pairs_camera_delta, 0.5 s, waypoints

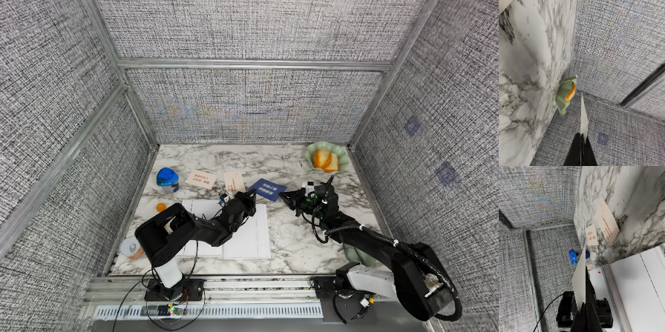R 130 115 823, -75 -26 61, 17 82 55, 1. L 19 108 867, 46 -56 69, -16 -82 -55, 1. Camera 868, 2 -64 -77

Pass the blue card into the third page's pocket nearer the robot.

R: rotation rx=+0.3 ry=+0.1 rz=-0.5 grip=-1 | L: position x=-2 y=+2 z=-1 rotation rx=-0.4 ry=+0.0 rz=+0.0 grip=+20
